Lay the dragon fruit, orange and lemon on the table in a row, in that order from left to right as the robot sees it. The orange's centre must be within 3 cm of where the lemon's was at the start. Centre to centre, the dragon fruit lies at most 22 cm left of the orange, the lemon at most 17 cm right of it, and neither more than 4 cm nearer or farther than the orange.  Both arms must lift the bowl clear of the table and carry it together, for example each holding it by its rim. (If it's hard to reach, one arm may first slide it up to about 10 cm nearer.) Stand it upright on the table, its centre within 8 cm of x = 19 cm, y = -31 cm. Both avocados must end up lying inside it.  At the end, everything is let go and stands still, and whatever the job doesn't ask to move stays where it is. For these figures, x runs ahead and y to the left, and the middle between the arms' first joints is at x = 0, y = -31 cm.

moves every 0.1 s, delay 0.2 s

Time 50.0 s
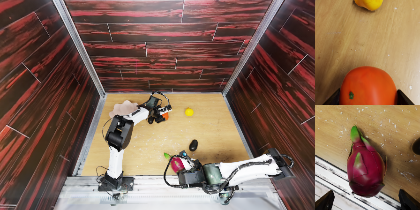C551 R538695290478586545587497548089 L513701383557577530530515406069

L534527522494493503500
L531535520492492504500
L526539520493491504500
L523539520494490504500
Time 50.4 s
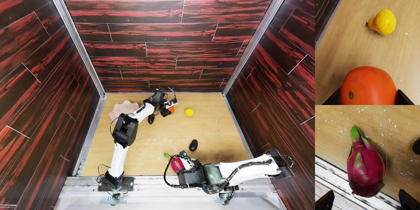C551 R538695290478586545587497548089 L525695393559573535533518407069

L515536515495492504500
L511538510495493504500
L508538507495494504500
L507538507496495503500
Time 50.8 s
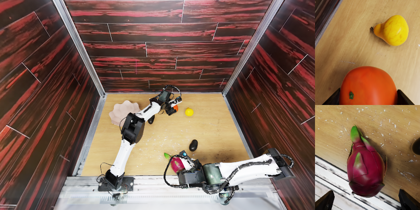C551 R538695290478586545587497548089 L533700400556574537539516409069

L507537505496496503500
L505536503497497503500
L505532503498498503500
L505531503498498502500
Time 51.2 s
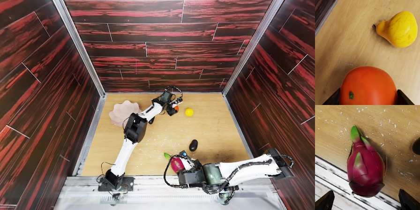C551 R538695290478586545587497548089 L534705402554576538542514411069

L505528504
L505527504
L505527503
L505526503
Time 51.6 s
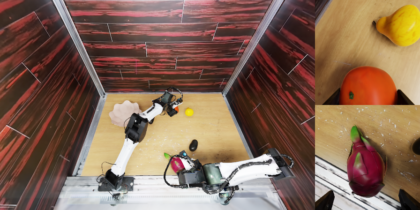C551 R538695290478586545587497548089 L535708402553576537543513411069

L505525503
L504525502499499502520
L504524502499499502520
L504522502499499502514
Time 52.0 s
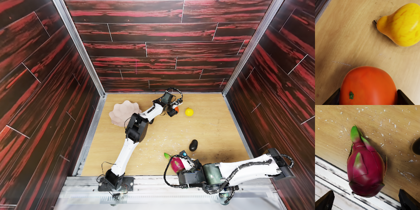C551 R538695290478586545587497548089 L535709402553576537543513411073

L504522501
L503523501
L502522499
L501515500
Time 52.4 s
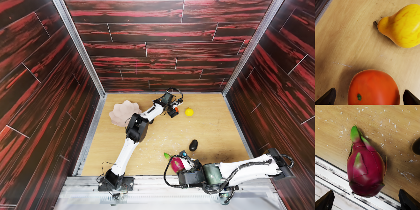C551 R538695290478586545587497548089 L536710403553576538544514411089

L500504501
L500496502
L501494502
L500495501
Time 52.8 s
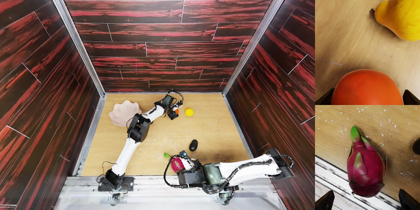C551 R538695290478586545587497548089 L536716402551578536544513411089

L500495501
L500496501
L500496500
L500497500
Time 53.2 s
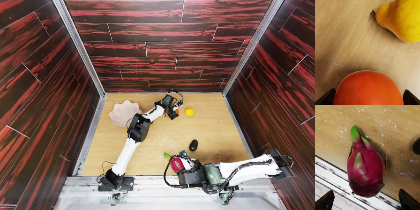C551 R538695290478586545587497548089 L536716402551578537544513411089

L499498499
L499498500
L499498500
L500498499
L500498499
L500498499
L500498499
L500498499
L500498499
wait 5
L494491496
L489484492
L483474487
L482467486
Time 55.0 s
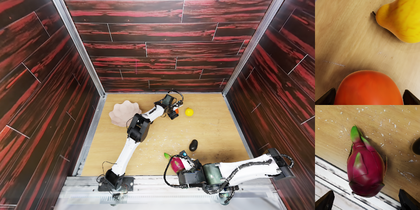C551 R538695290478586545587497548089 L536715402551578537544513411089

L476471486501497500500
L471479487499494501500
L468491488496487503500
L467497491495481504500
